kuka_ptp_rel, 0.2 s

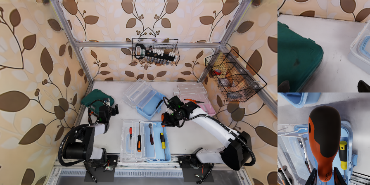R joints 32 78 64 -61 -21 42, 199 -108 147, 0 42 -91, -12 -90 -42, 20. L joints -3 81 21 36 -2 -7, 374 292 95, 91 -1 -41, 3 -100 9, 93. Camera -130 60 882, 64 1 -77, 1 -100 0

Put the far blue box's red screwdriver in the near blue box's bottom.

R: PTP_REL {A1 0.83, A2 -2.50, A3 -1.35, A4 -1.27, A5 -0.06, A6 -0.46}
R: GRIP(0.0)
